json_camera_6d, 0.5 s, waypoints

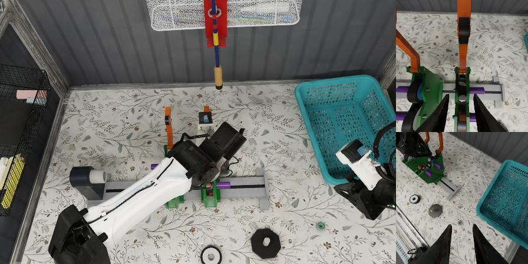R 322 114 700, -38 -2 92, 75 -59 30, 36. L 25 65 841, 4 -5 100, 100 -4 -4, 40. Camera 924, -7 -53 -85
{"right": {"position": [0.322, 0.114, 0.700], "rotation": [-0.537, -0.810, -0.235, 0.754, -0.586, 0.299], "gripper": 0.036}, "left": {"position": [0.025, 0.065, 0.841], "rotation": [-0.041, -0.998, -0.046, 0.998, -0.039, -0.043], "gripper": 0.040}}

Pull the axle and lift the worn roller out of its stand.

{"right": {"position": [0.322, 0.114, 0.700], "rotation": [-0.536, -0.811, -0.234, 0.753, -0.585, 0.300], "gripper": 0.036}, "left": {"position": [0.028, 0.086, 0.870], "rotation": [-0.039, -0.999, -0.032, 0.998, -0.038, -0.041], "gripper": 0.040}}
